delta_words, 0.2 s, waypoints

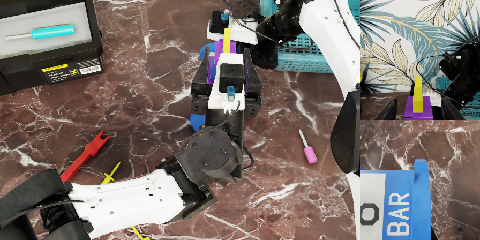R 101 764 475, -54 84 3, 7 1 100, 9. L 64 585 369, 7 -15 99, 100 1 -7, 57. Camera 857, -1 91 41, 100 1 0

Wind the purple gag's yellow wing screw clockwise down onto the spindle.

R left 5 up 1 near 1 ccw 1 tipleft 1 close 9 L right 2 up 17 away 4 tipnear 17 ccw 1 tipleft 1 open 1
